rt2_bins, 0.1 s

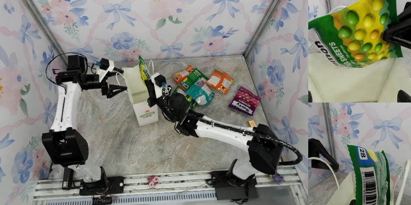R 344 64 340, 83 55 6, 55 -83 -4, 10. L 372 171 324, 19 -95 -26, -98 -20 2, 86. Camera -103 46 970, 49 0 -87, -5 -100 -2

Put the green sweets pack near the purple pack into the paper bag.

0 124 126 118 128 128 128 236 128 128 128 128 128 128 21
